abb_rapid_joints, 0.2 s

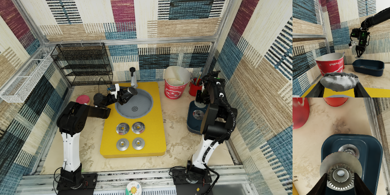R joints -19 105 93 -60 -3 0, 391 -433 145, 28 -6 -96, -32 -95 -4, 42. L joints -19 124 66 87 56 -14, 424 9 237, 20 -94 26, -96 -24 -16, 45. Camera -147 -75 853, 64 -1 -77, -4 -100 -2
T_ROB_R: MoveAbsJ [-19.0,105.0,92.7,-60.4,-2.5,-0.3], vmax, fine, tool0;
T_ROB_R: g_MoveTo 42.4;
T_ROB_L: MoveAbsJ [-19.3,124.1,66.0,87.1,55.9,-14.1], vmax, fine, tool0;
T_ROB_L: g_MoveTo 45.4;

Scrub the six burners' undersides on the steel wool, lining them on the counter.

T_ROB_R: MoveAbsJ [-12.5,102.6,97.9,-70.3,-14.4,2.4], vmax, fine, tool0;
T_ROB_R: g_MoveTo 27.8;
T_ROB_L: MoveAbsJ [-19.0,124.2,66.1,87.3,55.9,-14.0], vmax, fine, tool0;
T_ROB_L: g_MoveTo 40.5;
